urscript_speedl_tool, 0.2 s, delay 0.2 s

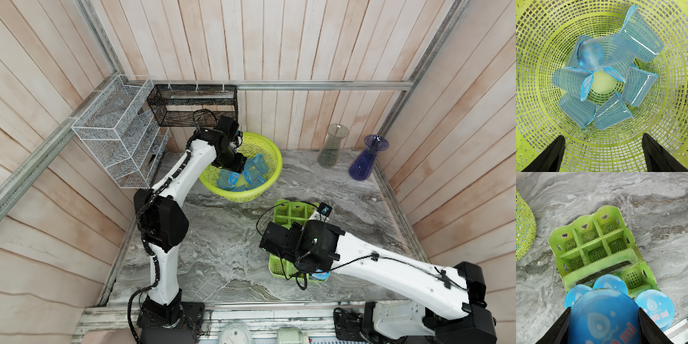R 139 592 241, 22 79 57, 85 13 -51, 57. L -97 606 528, 14 91 38, 94 0 -35, 71. Camera 799, 0 77 64, 100 0 0

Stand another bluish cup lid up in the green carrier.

speedl(in_tool([0.008, 0.025, 0.047, -0.18, 0.01, 0.14]), a=5) # right
rq_move(212) # right
speedl(in_tool([0.000, 0.000, 0.000, 0.00, 0.00, 0.00]), a=5) # left
rq_move(62) # left
